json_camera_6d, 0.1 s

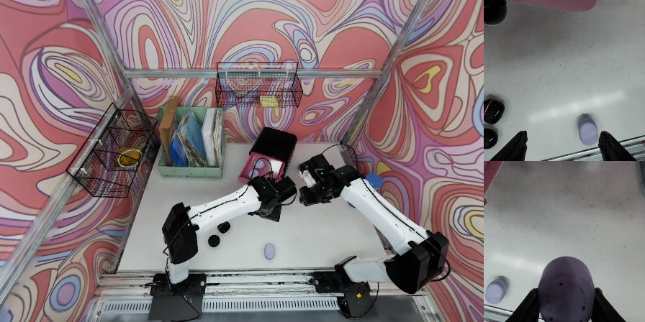R 258 149 781, -9 42 90, 97 -17 17, 41. L 86 198 768, 6 42 90, 97 20 -16, 63. Camera 881, 0 -64 -77
{"right": {"position": [0.258, 0.149, 0.781], "rotation": [-0.229, -0.892, 0.391, 0.969, -0.172, 0.175], "gripper": 0.041}, "left": {"position": [0.086, 0.198, 0.768], "rotation": [0.254, -0.883, 0.394, 0.965, 0.204, -0.164], "gripper": 0.063}}

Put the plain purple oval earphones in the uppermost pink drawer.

{"right": {"position": [0.239, 0.110, 0.793], "rotation": [-0.226, -0.912, 0.342, 0.969, -0.173, 0.179], "gripper": 0.024}, "left": {"position": [0.085, 0.223, 0.761], "rotation": [0.179, -0.904, 0.388, 0.982, 0.142, -0.121], "gripper": 0.063}}
